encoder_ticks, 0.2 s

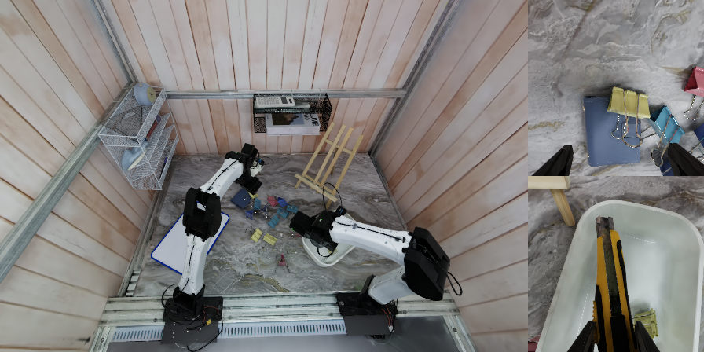R joints 50 86 56 -65 37 95, 223 -196 100, 41 -44 -80, -69 -72 4, 37. L joints -22 130 118 -64 0 17, 466 120 87, 23 -8 -97, -62 -78 -8, 80. Camera -121 65 884, 63 -2 -78, -3 -100 0
2620,3026,2689,1308,2472,3125,37,1796,3522,3388,1320,2046,2243,80

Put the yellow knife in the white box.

2622,3059,2614,1427,2516,3155,0,1790,3534,3403,1314,2047,2244,81
